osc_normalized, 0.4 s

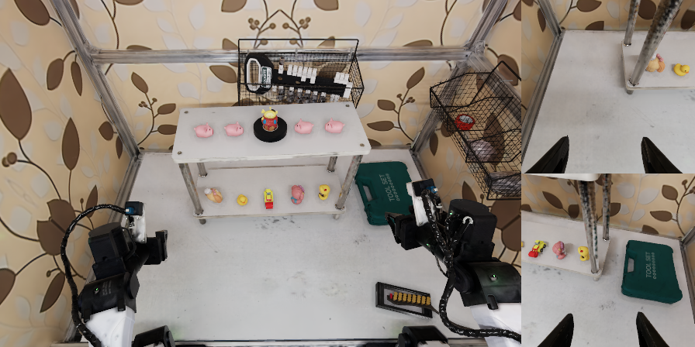R 256 -271 280, 84 19 -50, 23 -97 2, 56. L 246 336 216, 81 0 -59, 0 -100 0, 65. Camera -117 51 882, 64 1 -77, -1 -100 -2

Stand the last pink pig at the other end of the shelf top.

[-0.098, -0.209, -0.242, 0.017, 0.083, -0.235, -0.22, 0.000, 0.000, 0.000, 0.000, 0.000, 0.000, -0.39]
